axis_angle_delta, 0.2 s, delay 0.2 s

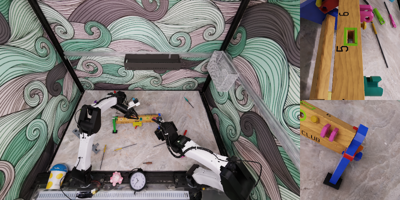R 286 -149 137, 80 15 -59, 39 -86 32, 87. L 382 31 105, -27 -82 -50, -85 -4 53, 28. Camera -134 -53 896, 65 -1 -76, 0 -100 1

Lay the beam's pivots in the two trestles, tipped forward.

right position: -0.1 -0.3 0.0; rotation: 0.01 0.85 -0.52 0.7; gripper: 8.7
left position: -0.1 -0.2 0.1; rotation: 0.06 0.61 -0.79 0.5; gripper: 5.2
